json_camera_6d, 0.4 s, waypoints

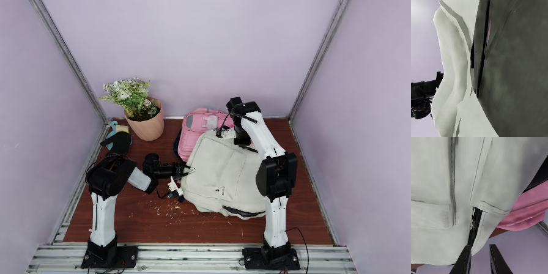R 178 22 881, 25 43 87, 18 -90 39, 18. L -60 157 886, 100 -1 7, -6 39 92, 30. Camera 876, -1 -64 -77
{"right": {"position": [0.178, 0.022, 0.881], "rotation": [-0.950, -0.059, 0.307, 0.183, -0.900, 0.395], "gripper": 0.018}, "left": {"position": [-0.060, 0.157, 0.886], "rotation": [0.039, 0.920, -0.390, -0.056, 0.392, 0.918], "gripper": 0.030}}

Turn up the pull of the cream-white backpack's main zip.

{"right": {"position": [0.174, 0.028, 0.890], "rotation": [-0.948, -0.047, 0.314, 0.182, -0.891, 0.415], "gripper": 0.019}, "left": {"position": [-0.060, 0.154, 0.886], "rotation": [0.061, 0.924, -0.378, -0.061, 0.381, 0.922], "gripper": 0.000}}
